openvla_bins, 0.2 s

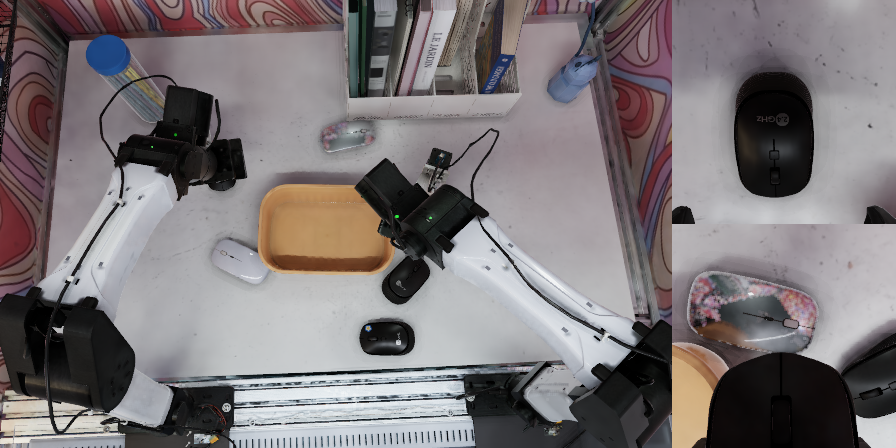R 133 -4 741, 14 -6 99, 94 32 -11, 59. L -221 -106 787, -5 -12 99, 99 -16 3, 84. Camera 834, 0 -22 -97

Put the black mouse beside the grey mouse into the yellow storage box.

108 135 121 127 127 113 49 128 128 128 128 128 128 234
